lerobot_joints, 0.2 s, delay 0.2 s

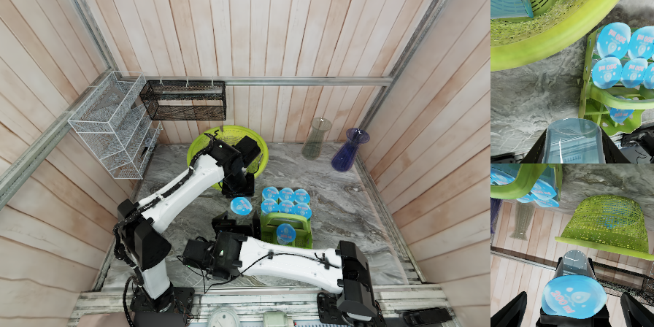R joints 81 115 102 -74 66 -107, 214 57 225, 90 -12 -41, 4 98 -21, 91. L joints -38 106 108 -80 6 -40, 294 52 205, 10 -21 -97, 1 -98 21, 43. Camera -51 28 799, 63 4 -77, 6 -100 0
{"right_j1.pos": 81.1, "right_j2.pos": 114.9, "right_j3.pos": 102.3, "right_j4.pos": -73.8, "right_j5.pos": 66.4, "right_j6.pos": -107.4, "right_grip.pos": 97, "left_j1.pos": -38.1, "left_j2.pos": 106.0, "left_j3.pos": 107.8, "left_j4.pos": -79.5, "left_j5.pos": 5.8, "left_j6.pos": -40.3, "left_grip.pos": 46}

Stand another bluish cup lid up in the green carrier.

{"right_j1.pos": 78.6, "right_j2.pos": 111.5, "right_j3.pos": 98.4, "right_j4.pos": -63.3, "right_j5.pos": 65.9, "right_j6.pos": -115.6, "right_grip.pos": 97, "left_j1.pos": -38.1, "left_j2.pos": 106.0, "left_j3.pos": 107.8, "left_j4.pos": -79.5, "left_j5.pos": 5.8, "left_j6.pos": -40.3, "left_grip.pos": 0}
